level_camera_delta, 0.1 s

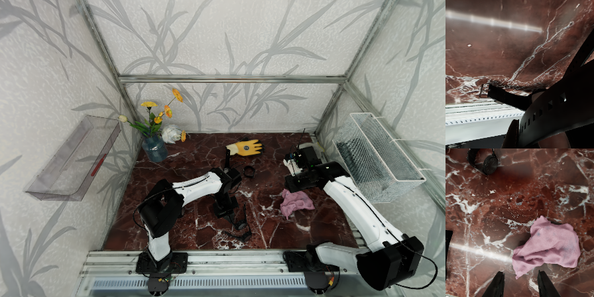R 291 694 380, -9 93 34, 96 0 27, 32. L 37 802 269, 29 86 -42, 94 -18 27, 3. Camera 880, 0 77 64, 100 0 0

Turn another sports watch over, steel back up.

R500500500500500500501 L502495502501500498497
